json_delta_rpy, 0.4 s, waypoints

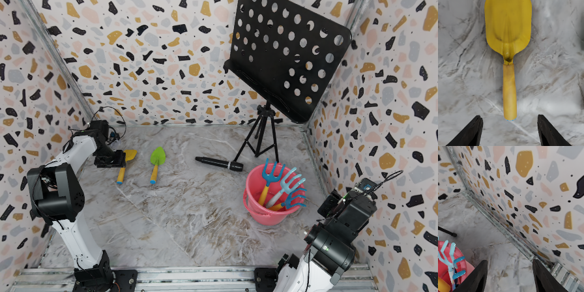R 141 -442 300, 63 -62 -48, -70 -71 0, 50. L 425 359 89, 23 0 -97, 0 -100 0, 59. Camera -134 -67 881, 64 -2 -76, -1 -100 1

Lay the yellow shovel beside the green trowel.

{"right": {"position": {"x": 0.4, "y": 0.3, "z": 0.6}, "rotation": {"roll": 0.2, "pitch": 0.2, "yaw": -0.1}}, "left": {"position": {"x": -21.3, "y": -1.8, "z": 33.6}, "rotation": {"roll": -0.2, "pitch": -0.2, "yaw": -0.5}}}
